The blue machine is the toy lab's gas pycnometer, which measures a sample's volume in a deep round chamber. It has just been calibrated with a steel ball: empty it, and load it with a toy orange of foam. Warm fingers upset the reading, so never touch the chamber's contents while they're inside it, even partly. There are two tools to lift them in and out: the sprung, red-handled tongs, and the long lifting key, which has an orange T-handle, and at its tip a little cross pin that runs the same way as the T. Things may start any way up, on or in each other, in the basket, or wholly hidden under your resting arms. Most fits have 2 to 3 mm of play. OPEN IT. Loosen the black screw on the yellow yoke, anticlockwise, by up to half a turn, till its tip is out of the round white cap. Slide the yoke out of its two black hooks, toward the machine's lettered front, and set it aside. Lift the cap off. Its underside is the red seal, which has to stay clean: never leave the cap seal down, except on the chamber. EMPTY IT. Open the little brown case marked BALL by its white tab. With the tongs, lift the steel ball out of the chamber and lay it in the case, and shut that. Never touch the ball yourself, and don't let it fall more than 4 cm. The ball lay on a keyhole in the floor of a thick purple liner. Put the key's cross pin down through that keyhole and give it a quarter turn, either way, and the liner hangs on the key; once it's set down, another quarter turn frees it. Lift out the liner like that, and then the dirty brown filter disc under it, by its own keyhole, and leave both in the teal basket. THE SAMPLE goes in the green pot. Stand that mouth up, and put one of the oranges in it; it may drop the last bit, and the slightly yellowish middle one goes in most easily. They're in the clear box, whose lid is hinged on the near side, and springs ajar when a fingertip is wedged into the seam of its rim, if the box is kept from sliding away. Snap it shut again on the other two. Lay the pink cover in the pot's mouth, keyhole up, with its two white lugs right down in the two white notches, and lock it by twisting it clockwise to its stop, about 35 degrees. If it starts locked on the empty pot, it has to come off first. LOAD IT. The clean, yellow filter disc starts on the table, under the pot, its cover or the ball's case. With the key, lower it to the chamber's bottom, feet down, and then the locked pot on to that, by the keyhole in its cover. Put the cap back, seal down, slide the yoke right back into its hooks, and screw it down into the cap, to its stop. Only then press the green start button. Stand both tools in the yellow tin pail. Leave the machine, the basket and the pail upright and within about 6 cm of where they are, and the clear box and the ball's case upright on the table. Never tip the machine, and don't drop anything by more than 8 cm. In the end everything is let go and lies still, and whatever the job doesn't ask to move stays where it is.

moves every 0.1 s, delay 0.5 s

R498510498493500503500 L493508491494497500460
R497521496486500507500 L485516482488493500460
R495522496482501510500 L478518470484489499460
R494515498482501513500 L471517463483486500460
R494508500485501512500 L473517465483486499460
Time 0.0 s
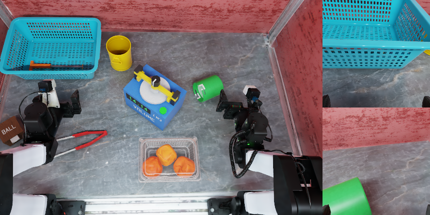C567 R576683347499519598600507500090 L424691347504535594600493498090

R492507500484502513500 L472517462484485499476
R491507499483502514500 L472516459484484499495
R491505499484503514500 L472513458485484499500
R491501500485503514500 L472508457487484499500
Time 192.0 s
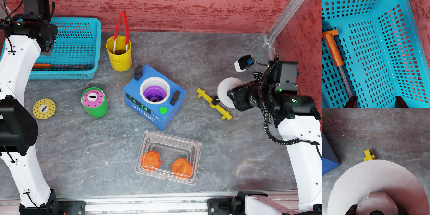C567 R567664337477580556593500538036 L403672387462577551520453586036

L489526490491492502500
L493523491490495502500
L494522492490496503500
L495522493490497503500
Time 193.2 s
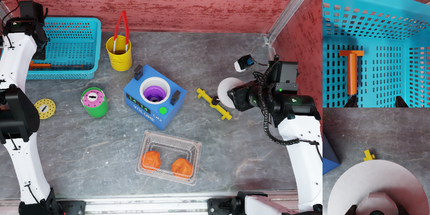C567 R567664337477580556593500538036 L393685386455582536498459591036

L496511491493498503500
L496510492493498503500
L496510492493498503500
L496510492493498503500
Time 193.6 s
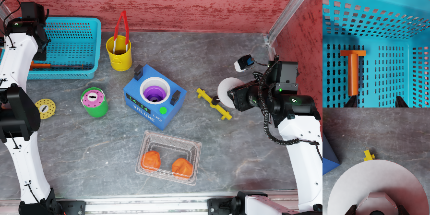C567 R567664337477580556593500538036 L393687386455582535498460592036

L497509492494498503500
L498506493496499502500
L498502496
hold
hold
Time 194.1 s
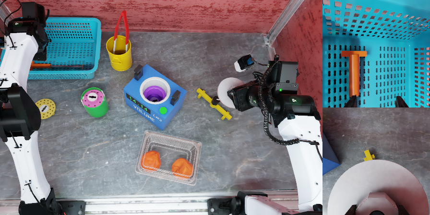C567 R567664337477580556593500538036 L392688386454582533497462592036

hold
hold
L501505500499501498500
L502509501498502497500
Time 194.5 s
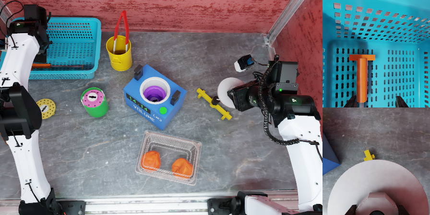C567 R567664337477580556593500538036 L391690384452583529497465594036

L502519502497503495500
L503529504495504492500
L503537504493504492500
L502539504493503493500
L503533504494503495500
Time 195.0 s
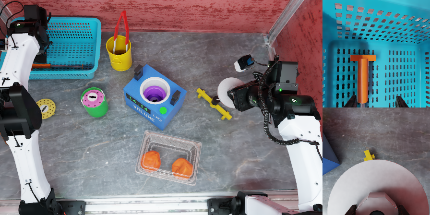C567 R567664337477580556593500538036 L391690384452583529497466594036

L504527505496503496500
L504522506497503497500
L504520505498503497500
L504516505499503498500
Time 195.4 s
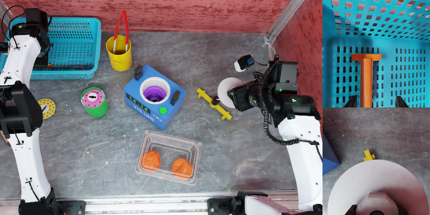C567 R567664337477580556593500538036 L391699384456586524496471596036

L504513505499503498500
L504511504499503498500
L504510503499503498500
L504507503499503498500
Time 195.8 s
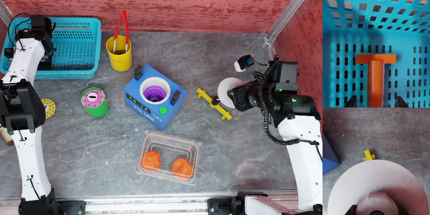C567 R567664337477580556593500538036 L391707384457588520496476597036

L504505503500503498500
L503505503500502498500
L503506503500502498500
L503506502499502498500
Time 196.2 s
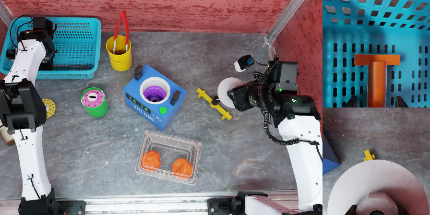C567 R567664337477580556593500538036 L391709384457588519496477597036

L503505501
L502503501500501498464
L502503501500501498464
L501502501500500499482
L502502501500500499482
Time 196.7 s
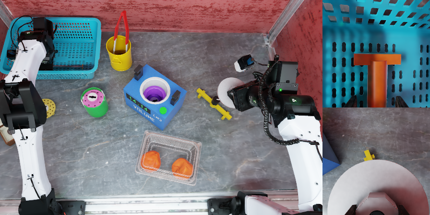C567 R567664337477580556593500538036 L391710385458588520497477597036

L502501501500500499482
L501498499
L500495498
L500487498
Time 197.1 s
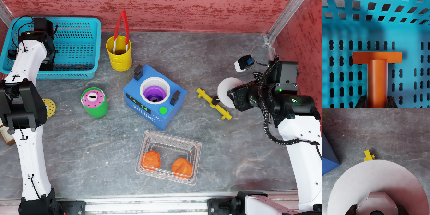C567 R567664337477580556593500538036 L392710385458589520498477597018

L500479498501500500490
L499469498503500501490
L497461498505499501490
L497449499508499502490
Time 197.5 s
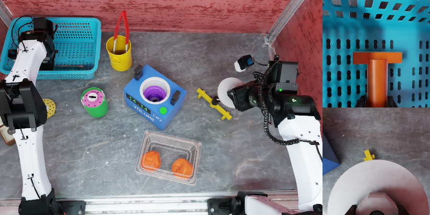C567 R567664337477580556593500538036 L392710385459589521498476597018

L496436499510499502490
L496424499513499502490
L496420497514499503490
L495423493512499503490
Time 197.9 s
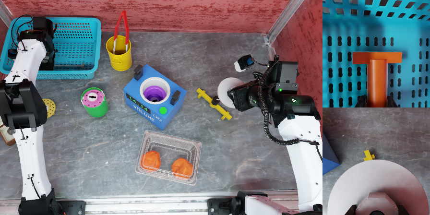C567 R567664337477580556593500538036 L393710385461590520498478597018

L495430489510499502490
L495443488508498502490
L495451489507498502490
L495460491506498502490
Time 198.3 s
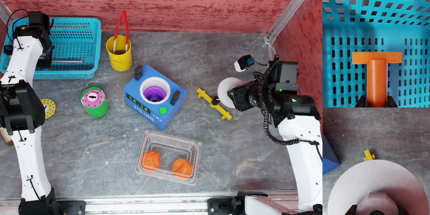C567 R567664337477580556593500538036 L393698386461588527498470595018

L495467493505499502490
L495471494505499502490
L495472494505499502490
L495471494505499502490
